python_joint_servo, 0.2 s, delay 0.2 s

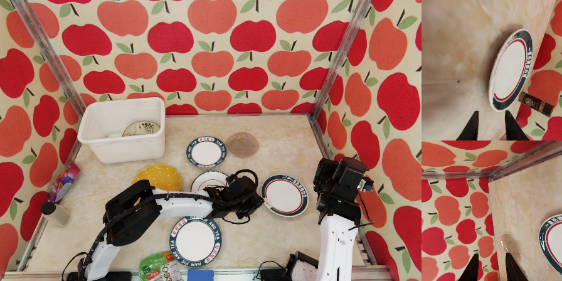R joints -28 48 39 -19 -12 84, 288 -413 220, 86 -22 -46, -45 11 -89, 32. L joints -65 125 84 -1 0 -90, 241 -222 53, 31 -68 -66, 28 -60 75, 32. Camera -140 -54 858, 64 0 -76, -1 -100 -1
right.servo_j([-0.483, 0.835, 0.681, -0.336, -0.211, 1.464])
right.gripper.move(0.032)
left.servo_j([-1.140, 2.179, 1.471, -0.010, 0.001, -1.567])
left.gripper.move(0.032)

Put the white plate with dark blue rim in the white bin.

right.gripper.move(0.033)
left.servo_j([-1.139, 2.258, 1.539, -0.003, 0.005, -1.567])
left.gripper.move(0.033)
